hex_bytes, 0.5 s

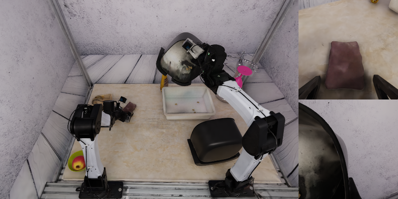R 224 425 706, -7 -6 100, 58 -82 -1, 4. L -178 859 641, 43 58 69, 86 -2 -51, 84. Camera 880, -2 76 65, 100 3 0

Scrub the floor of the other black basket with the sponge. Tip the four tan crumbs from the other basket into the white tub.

8108107A678C8826A4FFF82B7F68107F780F805000
